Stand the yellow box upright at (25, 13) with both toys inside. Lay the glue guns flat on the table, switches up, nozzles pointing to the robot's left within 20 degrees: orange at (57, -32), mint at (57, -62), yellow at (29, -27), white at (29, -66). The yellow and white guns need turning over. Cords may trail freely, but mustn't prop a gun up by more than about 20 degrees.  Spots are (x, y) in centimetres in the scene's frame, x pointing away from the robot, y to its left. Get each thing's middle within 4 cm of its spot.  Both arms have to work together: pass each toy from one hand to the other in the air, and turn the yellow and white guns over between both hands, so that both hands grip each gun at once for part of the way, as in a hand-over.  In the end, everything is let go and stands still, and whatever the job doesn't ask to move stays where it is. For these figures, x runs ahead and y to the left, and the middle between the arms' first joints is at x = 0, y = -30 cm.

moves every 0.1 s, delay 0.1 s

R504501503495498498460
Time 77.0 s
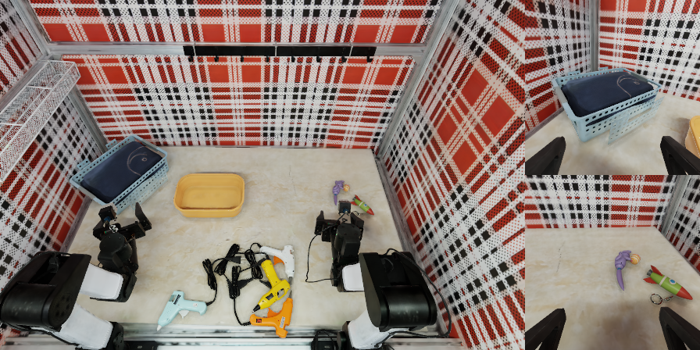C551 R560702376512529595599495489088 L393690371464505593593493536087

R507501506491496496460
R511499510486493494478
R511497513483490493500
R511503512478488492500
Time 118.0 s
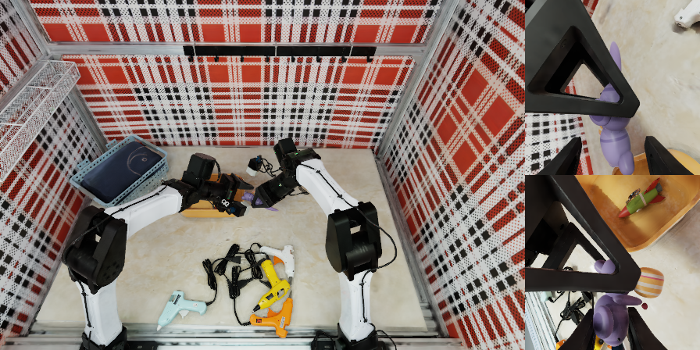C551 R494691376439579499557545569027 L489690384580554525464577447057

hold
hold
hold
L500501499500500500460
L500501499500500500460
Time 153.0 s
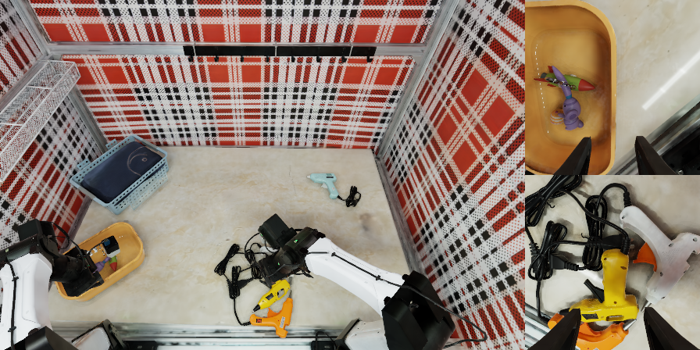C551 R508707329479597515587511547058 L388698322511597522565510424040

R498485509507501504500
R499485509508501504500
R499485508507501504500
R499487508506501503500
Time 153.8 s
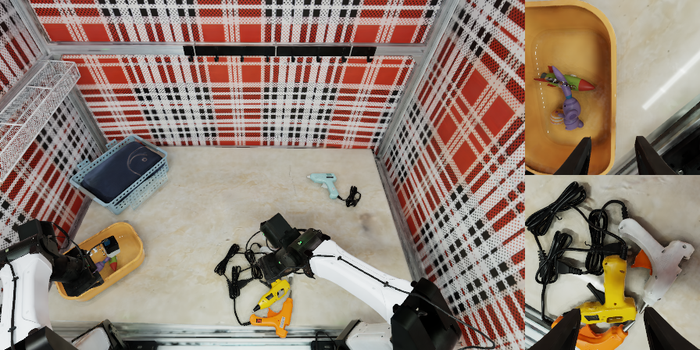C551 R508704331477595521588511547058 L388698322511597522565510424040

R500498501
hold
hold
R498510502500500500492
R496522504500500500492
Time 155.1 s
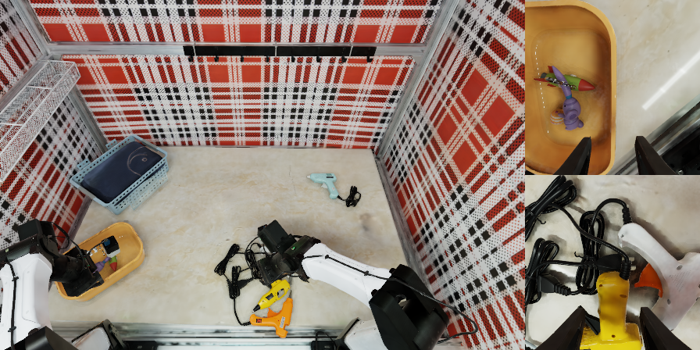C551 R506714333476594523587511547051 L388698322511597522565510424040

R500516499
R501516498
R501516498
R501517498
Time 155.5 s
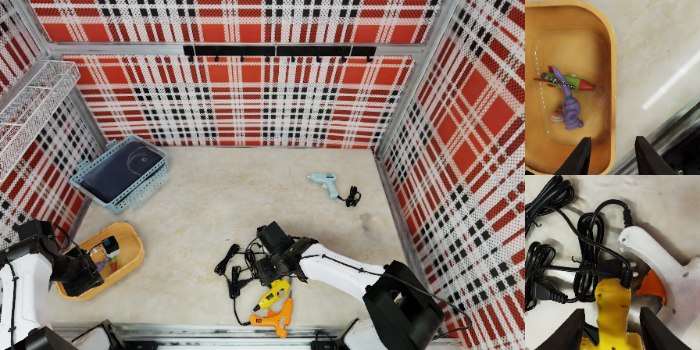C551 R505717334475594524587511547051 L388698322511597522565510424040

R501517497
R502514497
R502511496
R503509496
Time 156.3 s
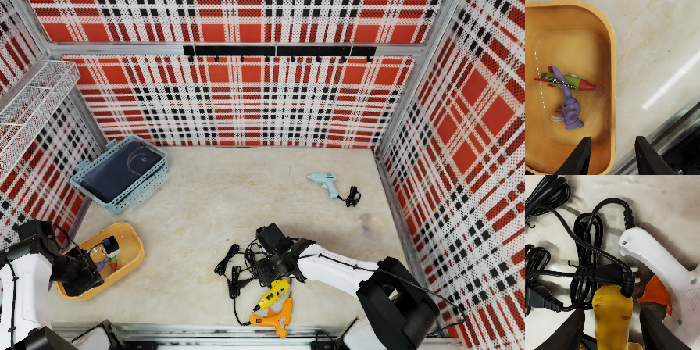C551 R505719335475594523587511547051 L388698322511597522565510424040

R502505497
R500502498
R500501499
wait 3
R500500500500500500460
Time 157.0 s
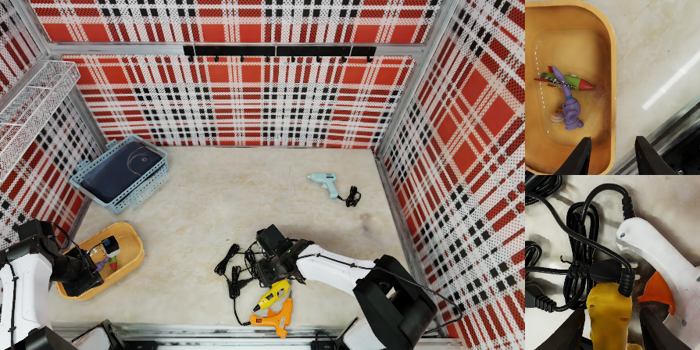C551 R505721334477595522588511547051 L388698322511597522565510424040

R500500500500500500460
R500500500500500500469
R500500500500500500470
R500500500500500500470
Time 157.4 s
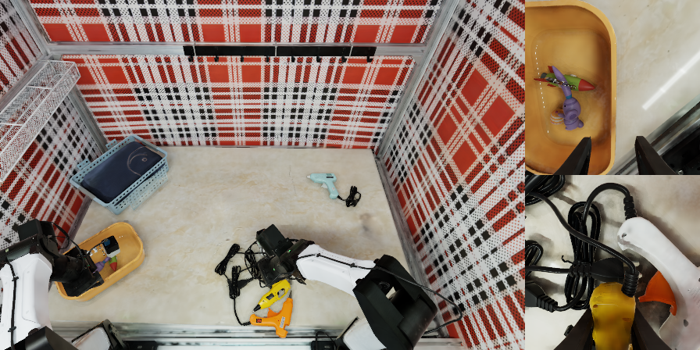C551 R505721334476595521587511547031 L388698322511597522565510424040

R500500500500500500470
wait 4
R500485500 L515500497500503498512
R500471500 L530500494500507496512
R500470500 L529501493500506496507
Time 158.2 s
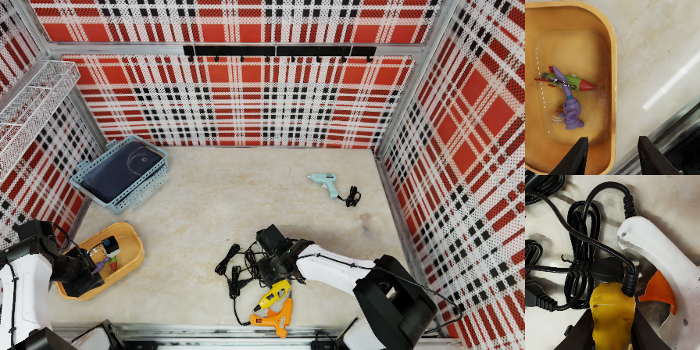C551 R506721333477595520588511547031 L389697323511597523564511424048

R497458503503500502490 L537505488498506492500
R497453504504499502490 L542508485496506490500
R497447503505498501490 L549508483496508490500
R497444504507496501490 L551506483496508489500
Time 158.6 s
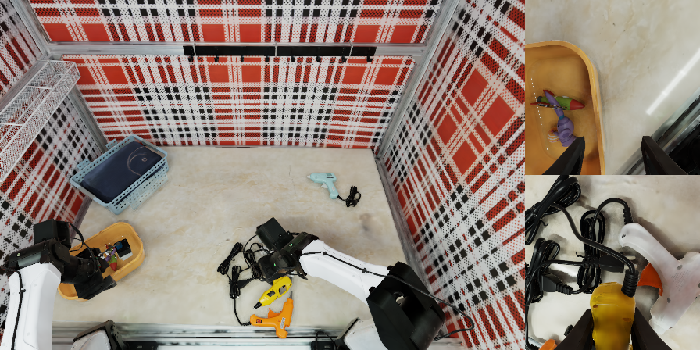C551 R505711334477595521588511547031 L399696322517595525555512418051

R498444503508495501490 L550506482496507489500
R499445502509494500490 L549507482495506489500
R499459500507495500490 L534507485494503492500
R499457501508494500490 L533507487495502492500
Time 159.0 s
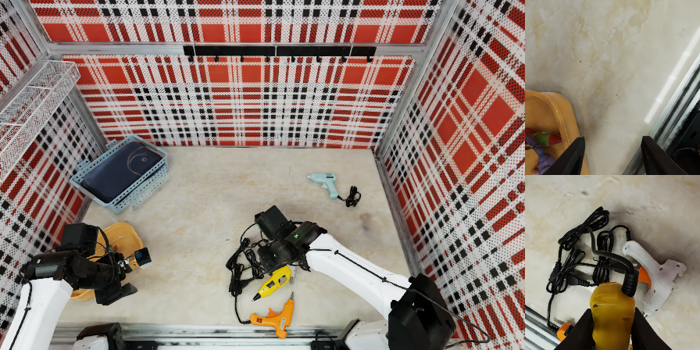C551 R504697335475593526586509551031 L415696318528593523544508410051

R499454502509493501490 L535508487495502492500
R497445504512492502490 L545509486496506492500
R497453504511494502490 L532507491497502493500
R501454506512494502490 L531506494498501493500
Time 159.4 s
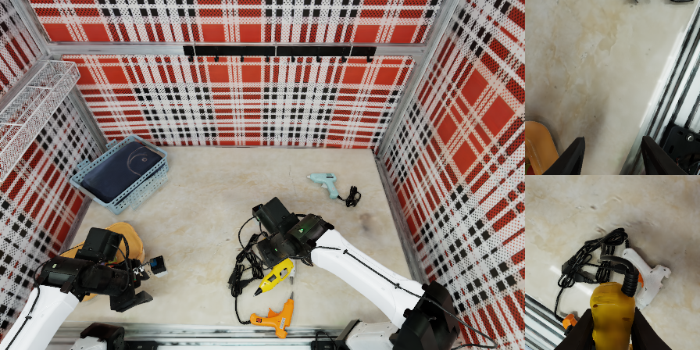C551 R504687336474592530583506555031 L426697313536592517535503406051

R505454508513494500490 L533507495498501493500
R507447512516494501490 L543509492498506493500
R506453511515495502490 L531508496498502494500
R513458515516497501490 L531508498499500494500
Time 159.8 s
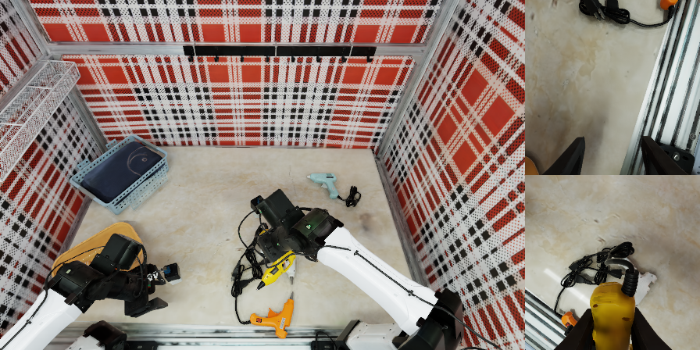C551 R504677338472589537580500560031 L437697310544589513527501404051

R520462519517498500490 L535509499500501494500
R524460525519499500490 L544511494500506493500
R517462520517499501490 L531510500500502495500
R517464523519499501490 L531509502502501495500
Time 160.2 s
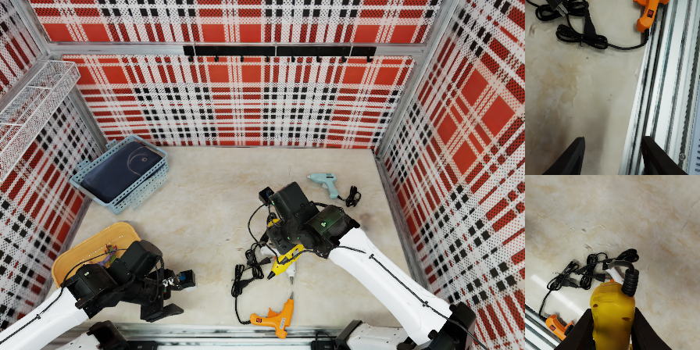C551 R511671342475586545579492560031 L448699306550586507519497402051

R520467527521500501490 L535509501503502494500
R527468532523501501490 L544511497503506493500
R521473525519501501490 L532509501502503495500
R519476525519500500490 L534508503503502494500
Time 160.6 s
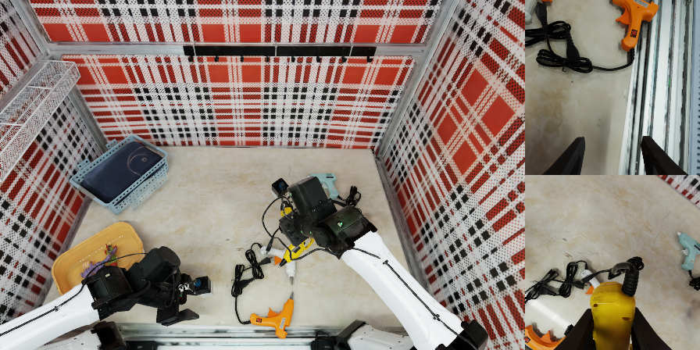C551 R519667349478580556580483557031 L459701304555584503511496401051

R520478528520500500490 L537509500503504493500
R527478532522502500490 L545510496504506491500
R518476526519501501490 L533509498503504493500
R512473524519499502490 L535507499503504492500
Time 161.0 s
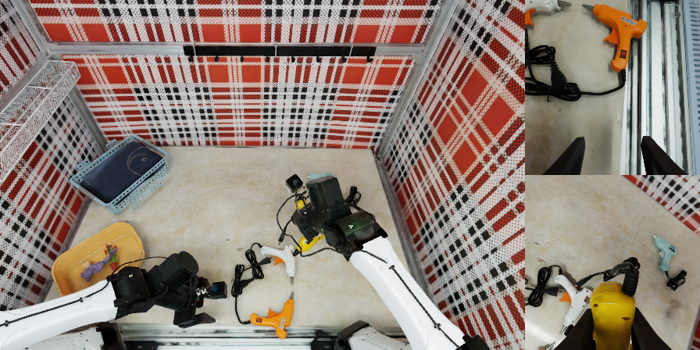C551 R529667355483574565582474551031 L469704302559581498504495400051

R509472522519498502490 L536506499503504492500
R512474521518499502490 L538508497503505493500
R511473519517499502490 L536505496503505492500
R505472517516498502490 L532500499503504492500
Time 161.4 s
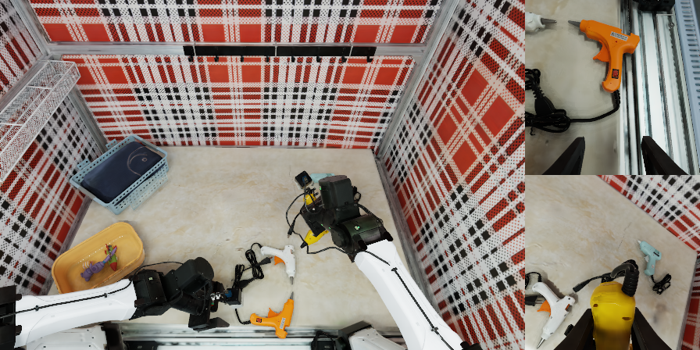C551 R534667360486569571582468547031 L478708301561579495498495400051

R502473514515498502490 L529497500503503492500
R500474511513498502490 L526496500503503492500
R500475509512499503490 L523495499502503493500
R501475509512499503490 L520496498502503494500
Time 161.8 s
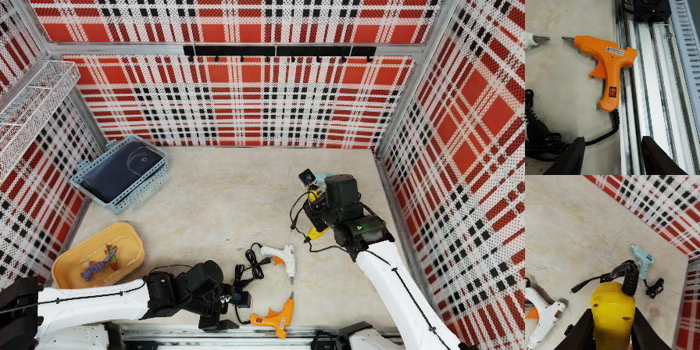C551 R536666363486565574582465546031 L484709300564576494494497400051

R501476509512499503490 L519497498501503495500
R501476508511499503490 L518498497501503495500
R500475508511499502490 L517498497501503495500
R499475507511499502490 L514498497501502495500
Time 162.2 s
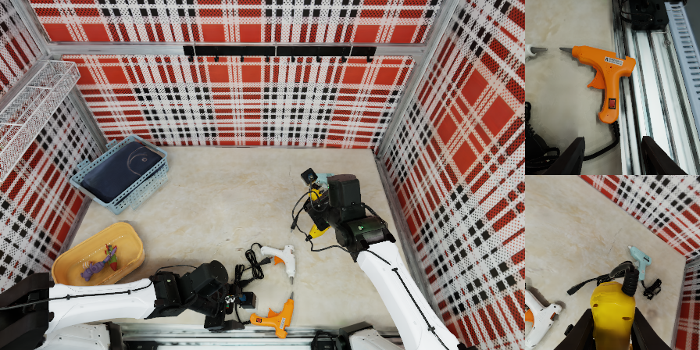C551 R538666364486564575582465545031 L488709300566575493492497400051

R498476507511499503490 L512497498502501496500
R498476506511499503490 L510496498501501497500
R498476505510499503490 L508498498501501497500
R498476505510499503490 L507498499
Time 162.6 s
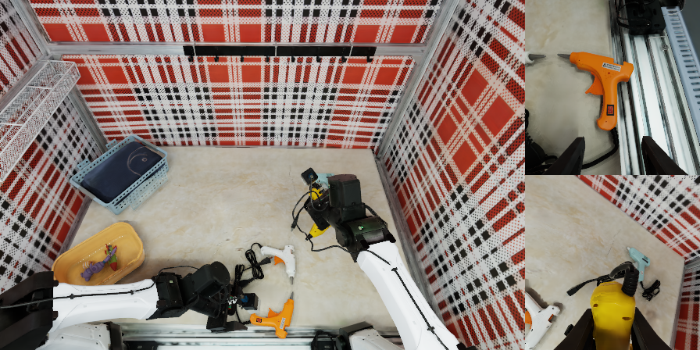C551 R538666364486563576582464545031 L489709300567573492491498400051

R498475505510499503490 L506499499
R498478505509499502490 L505500499
R498484504506499501490 L503500499
R499490503503499501490
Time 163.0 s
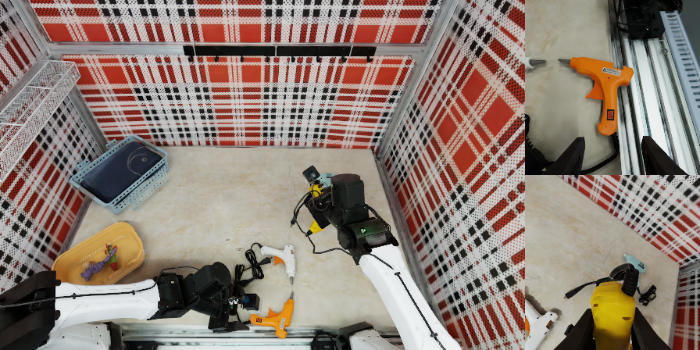C551 R538662365485558580582463543031 L491709299569572492490499401051

R499494502
R500495501
R500496501
R500497501
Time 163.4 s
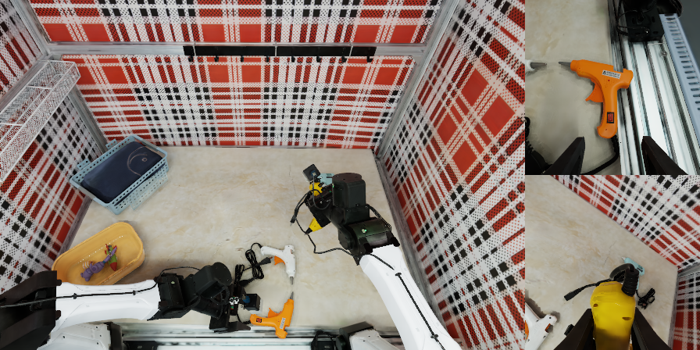C551 R537660365484557581582462543031 L491708299569572492490499401051

L499502500
L499502500
R500502500
R500503500
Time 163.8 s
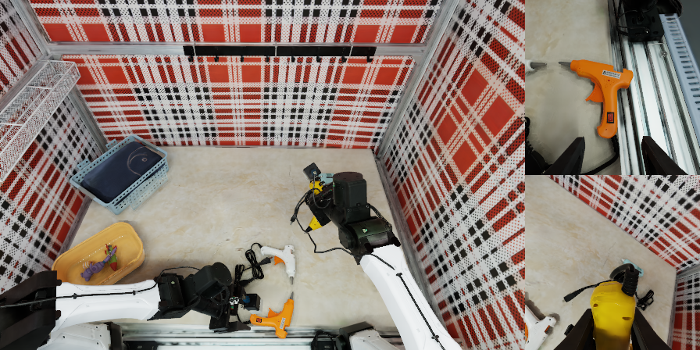C551 R537659365484556581582462543031 L491708299569572492490499401051

R500503500
R500503500
R500503500
R500502500
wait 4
L505509501500502501492
L511517502500504501492
L515521502500504500495
L518515502501504498500
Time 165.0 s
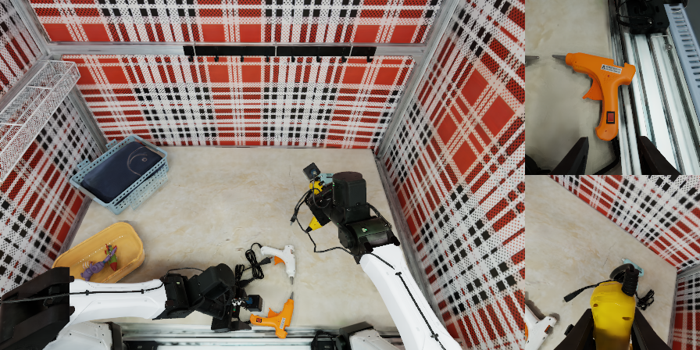C551 R537659366484556581582462543031 L492714299566574491489497401045

L518502502502504495500
L518499501502504494500
L517498501502503494500
L515497501502503495500
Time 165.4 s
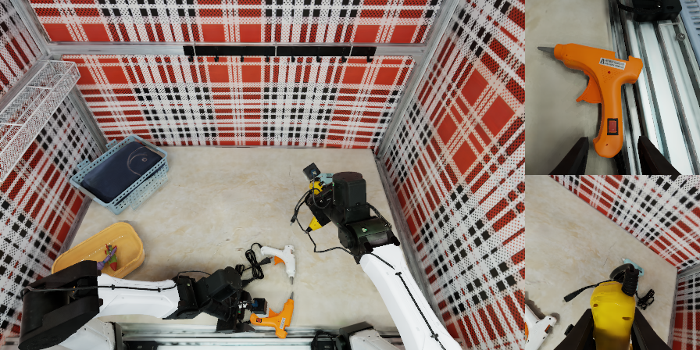C551 R537660365484557581582462543031 L494720300565575490488497401044

L514497500501503495500
L513497501501502496500
L512498500501502496500
L512498500501502497500
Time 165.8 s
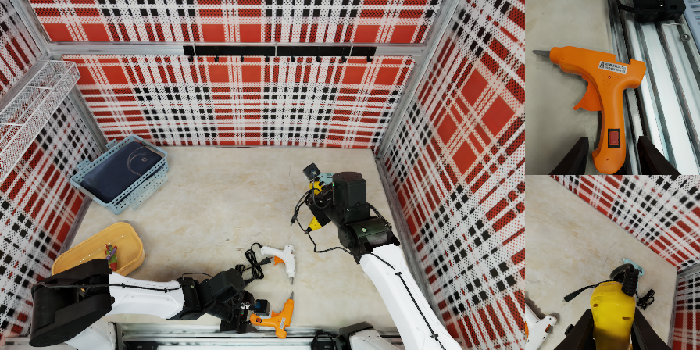C551 R537660365484557581582462543031 L496722299566574490487498401044

L512498501501502496500
L511498501501501497500
L511498501501501497500
L510496501501501497500
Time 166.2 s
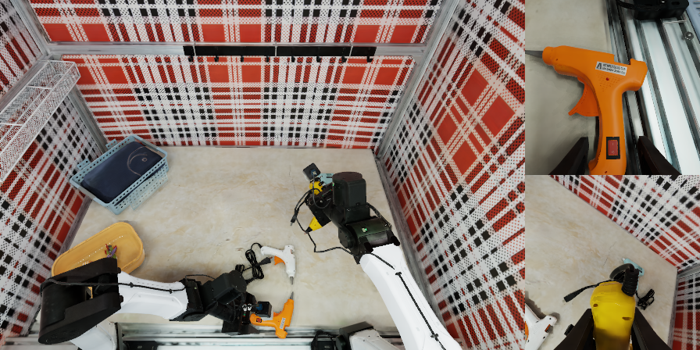C551 R537660365484557581582462543031 L497724299567574489486498401044

L509495502
L507495502
L506495502
L506495502
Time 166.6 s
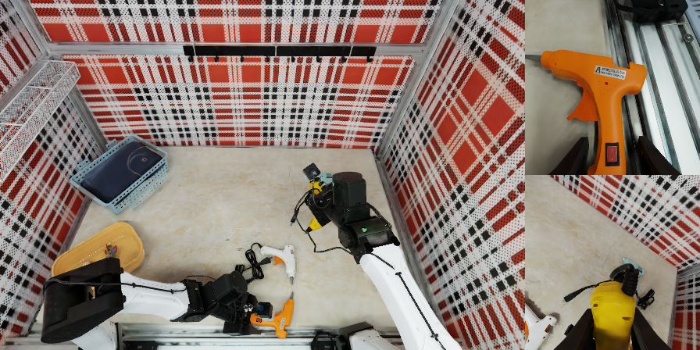C551 R537660365484557581582462543031 L498724299567573489486499401044

L506495502
L505496502
L503497501
hold
hold
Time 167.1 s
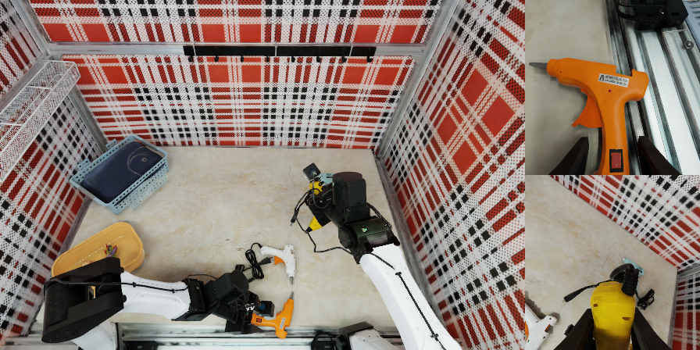C551 R537660365484557581582462543031 L500722300568572490486499401044

hold
hold
L499500499499500500460
L499500499499500500460
L499501499499500500474
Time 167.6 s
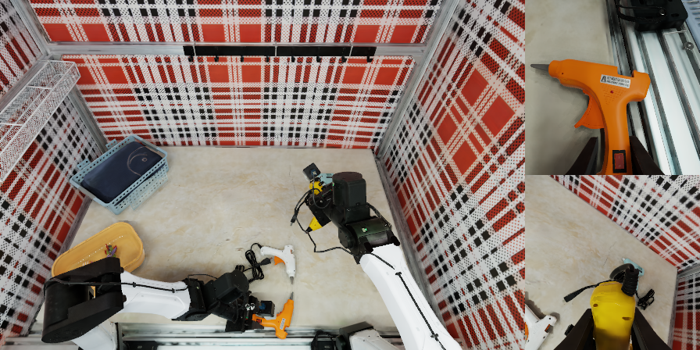C551 R537660365484557581582462543031 L500722300569572490486499401027

L499501499499500500474
L499501499499500500475
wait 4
L499483499
L499467499
L495445506500497500490
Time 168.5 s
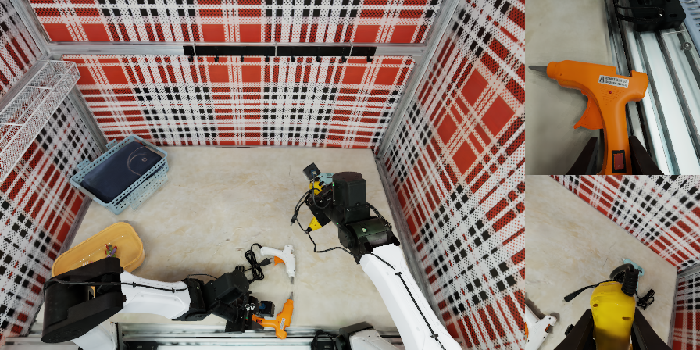C551 R537660365484557581582462543031 L500722299568573489485498401026

L492427514501494499490
L484424523501490499490
L473432531500485501490
L463443536499482504490
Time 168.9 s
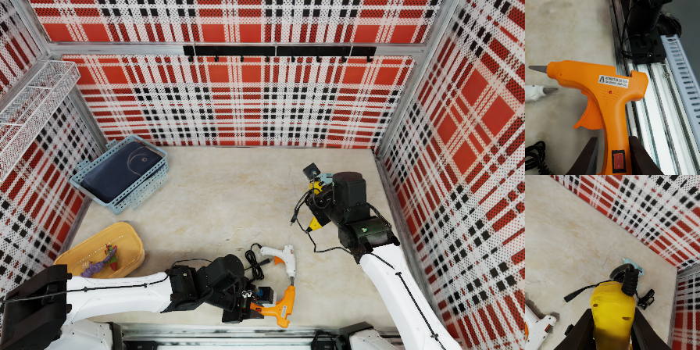C551 R537660365484557581582462543031 L499700303572569493490501401026

L459448538498480505490
L459447541499479504490
L459446543500479503490
L459449546500478503490
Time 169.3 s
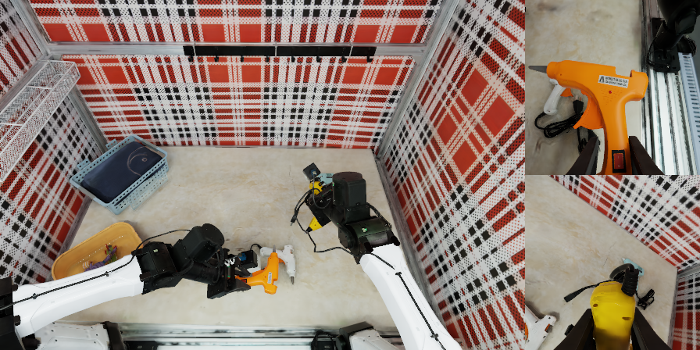C551 R537660365484557581582462543031 L490682316571570505509499400026

L458454550500478502490
L462465547500480502490
L467475543500482502490
L473482538500485502490
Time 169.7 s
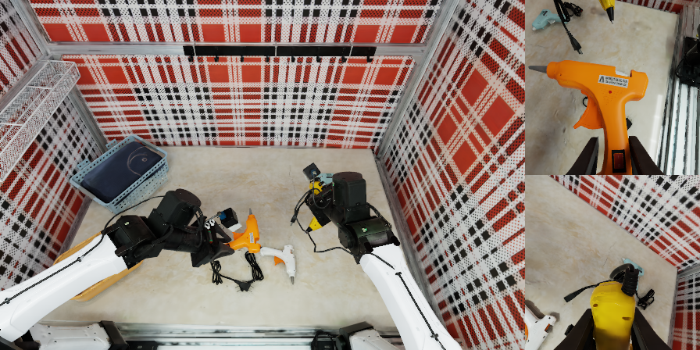C551 R537660365484557581582462543031 L479669332568570521531498405026

L481488529500489502490
L482489532501489501490
L482489535502488500490
L480488543503486500490
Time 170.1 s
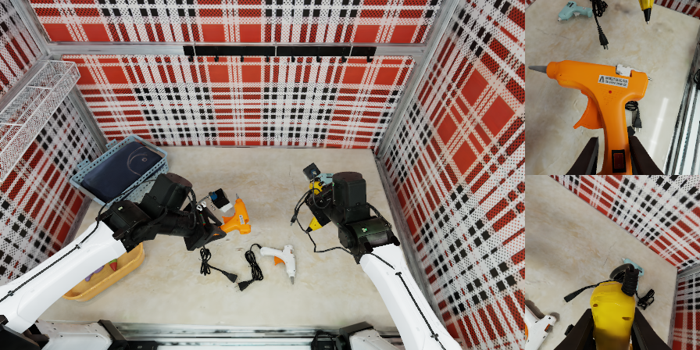C551 R537660365484557581582462543031 L473667342564572527542497409026

L483488535503488500490
L484487536504489499490
L482487539504488499490
L480487547504486499490
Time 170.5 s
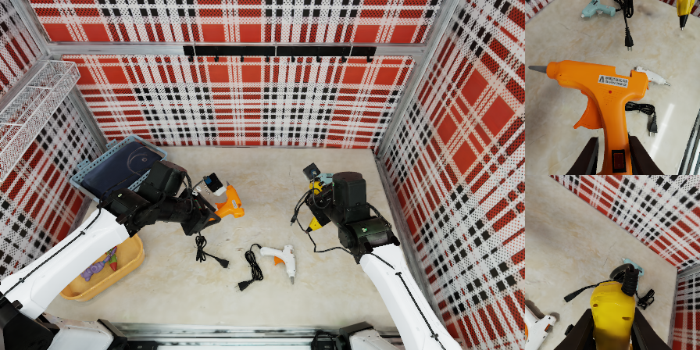C551 R537660365484557581582462543031 L469667353560573533552496414026

L484488539504488499490
L484487539505488499490
L483486542506487500490
L480484550506485500490
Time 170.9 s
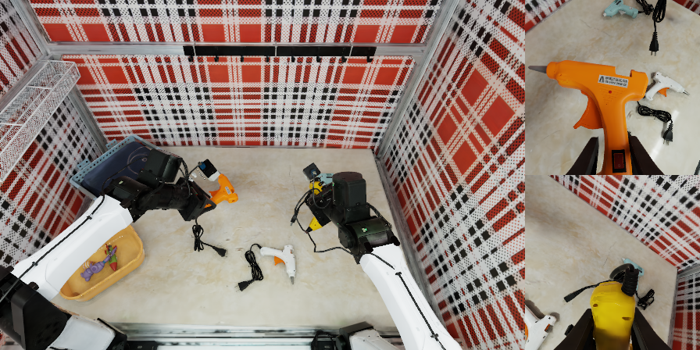C551 R537660365484557581582462543031 L464668364556573538560495420026

L482485543506487500490
L482486542506487500490
L481485543506487500490
L479485549506485500490
